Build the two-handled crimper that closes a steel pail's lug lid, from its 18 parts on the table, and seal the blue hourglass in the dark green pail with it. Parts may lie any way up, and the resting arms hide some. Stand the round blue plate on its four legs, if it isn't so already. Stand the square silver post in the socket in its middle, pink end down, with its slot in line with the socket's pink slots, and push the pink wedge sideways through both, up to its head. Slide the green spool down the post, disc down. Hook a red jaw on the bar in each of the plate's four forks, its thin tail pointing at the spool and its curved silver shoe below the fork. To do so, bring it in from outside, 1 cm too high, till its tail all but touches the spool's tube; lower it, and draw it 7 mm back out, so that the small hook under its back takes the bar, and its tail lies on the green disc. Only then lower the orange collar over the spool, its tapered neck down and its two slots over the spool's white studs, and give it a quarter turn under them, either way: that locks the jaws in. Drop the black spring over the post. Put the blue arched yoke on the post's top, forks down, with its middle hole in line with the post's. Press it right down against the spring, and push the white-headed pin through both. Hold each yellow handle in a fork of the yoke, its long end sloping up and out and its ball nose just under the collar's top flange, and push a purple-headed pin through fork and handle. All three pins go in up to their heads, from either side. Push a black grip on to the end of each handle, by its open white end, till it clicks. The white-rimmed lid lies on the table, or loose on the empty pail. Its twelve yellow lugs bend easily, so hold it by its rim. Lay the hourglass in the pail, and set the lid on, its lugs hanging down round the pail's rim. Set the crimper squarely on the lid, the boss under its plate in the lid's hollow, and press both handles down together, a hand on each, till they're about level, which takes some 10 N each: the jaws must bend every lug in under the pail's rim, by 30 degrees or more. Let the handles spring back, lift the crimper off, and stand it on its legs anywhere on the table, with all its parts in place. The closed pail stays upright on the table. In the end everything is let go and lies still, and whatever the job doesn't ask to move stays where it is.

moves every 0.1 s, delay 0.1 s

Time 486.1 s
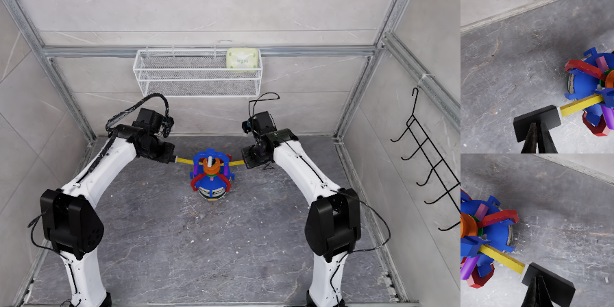C550 R521677397481586548593499538000 L446677400516586548594502466000

R513508496496503495500 L494510497496498503500
R513508496497503495500 L494510497496499503500
R513508496497503495500 L494510497496499503500
R513508496497503495500 L494509497497499503500
R513508496496503495500 L494509497497499503500
R513508496496503495500 L494509497497499503500
R513508496497503495500 L494509497497499503500
R513507496497503495500 L494509497497499503500
R513508496497503495500 L494509497497499503500
R513508496496503495500 L494509497497499503500
R513508496496503495500 L494509497497498503500
R513507496497503495500 L495509497496499503500
R513507496497503495500 L494508497497499503500
R513510496497503495500 L494511497497498503500
R514512496496503495500 L494513497497498503500
R515514496496503495500 L493515497497498503500
R515515496497503495500 L493514497497499503500
R514514496497503495500 L494512497497499503500
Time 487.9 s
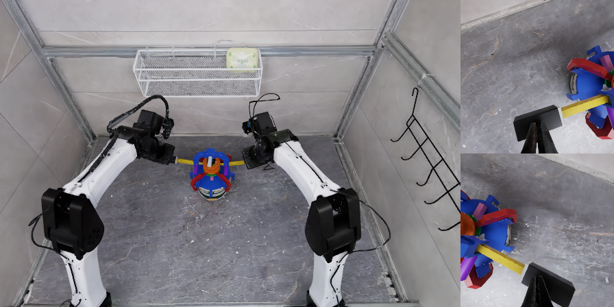C550 R521678397481586548593499538000 L445679400515587548594502467000

R513511496497503495500 L494509497497499503500
R513509496497503495500 L494508497497499502500
R513508496497503495500 L495508497497499502500
R513508496496503495500 L495508497497499502500
R513509496496503495500 L495508497497499503500
R513508496497503495500 L495508496497499503500
R513508496497503495500 L494508496497499502500
R513508496497503495500 L494508496497499502500
R513509496496503495500 L495508496497499503500
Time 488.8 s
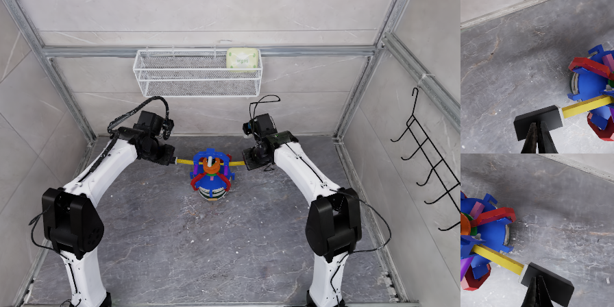C550 R522679397481586548593499537000 L445680401515587548594502467000

R513509495496503495500 L495507496497499503500
R512508496496503495500 L495507496497499502500
R512508496497503495500 L495507496497499502500
R512508496497503495500 L495507496497499503500
R512508496496503495500 L495507496497499503500
R512508495496503495500 L495507496497499502500
R512508496497503495500 L495507496497499502500
R512508496497503495500 L495507496497499503500
R512508496497502496500 L495507496497499503500
R511508496496502496500 L495507496497499502500
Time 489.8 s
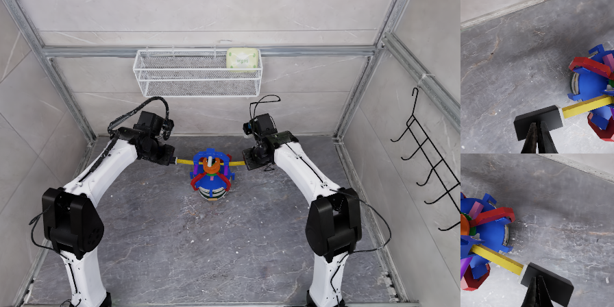C550 R522679397482586548593499537000 L445680401515587548594502467000

R511508495496502496500 L495506496497499502500
R511508495497502496500 L495507496497499503500
R511508495497502496500 L495507496497499503500
R510508495496502496500 L495507496497499503500
R510507495496502496500 L495507496497499502500
R510507495497502496500 L495507496497499502500
R510507495497502496500 L495507496497499503500
R510507495497502496500 L495507496497499503500
R510507495496502496500 L495507496497499502500
R510507495497502496500 L494507496497499502500
R510507495496502496500 L495507496497499503500
R510507495497502496500 L495507496497499503500
R510507495497502496500 L495506496497499502500
R510509495496502496500 L494509496497499503500
R510511495497502496500 L494511496497499503500
R510514495497502496500 L494513496497499503500
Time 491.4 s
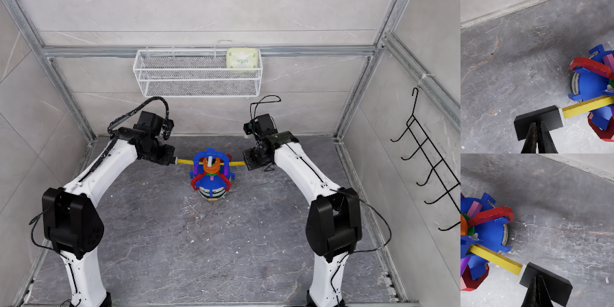C550 R522679397482586548593499537000 L445680401515587548594502467000

R510515495497502496500 L494514496497499503500
R510513496496502496500 L494512496497499502500
R510510496497502496500 L494509496497499502500
R509509496497502496500 L495507496497499502500
